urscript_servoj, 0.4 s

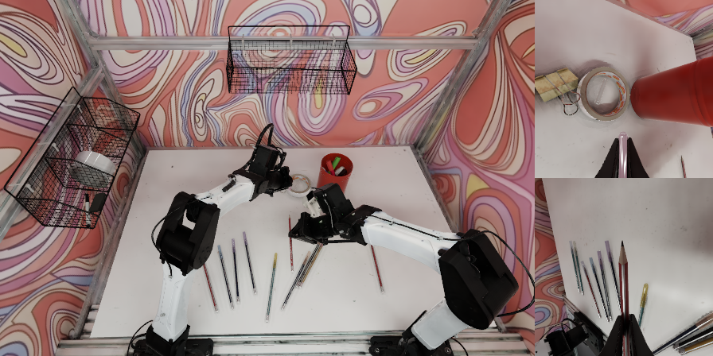R joints 36 93 58 -18 -25 48, 287 -14 112, 19 66 -73, 0 -74 -67, 5. L joints -29 123 93 -12 15 -37, 488 -14 112, 50 -57 -65, -15 -80 59, 8. Camera -117 64 875, 63 -1 -78, -1 -100 0
servoj([0.6211, 1.6301, 1.0036, -0.3115, -0.4357, 0.8371]) # right
rq_move(240) # right
servoj([-0.5047, 2.1472, 1.6147, -0.2042, 0.2611, -0.6459]) # left
rq_move(232) # left

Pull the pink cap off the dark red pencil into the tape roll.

servoj([0.3734, 1.4935, 0.9702, -0.7554, -0.2612, 0.4580]) # right
rq_move(255) # right
servoj([-0.6160, 2.4959, 2.2039, -0.5207, -0.0571, -0.1499]) # left
rq_move(255) # left
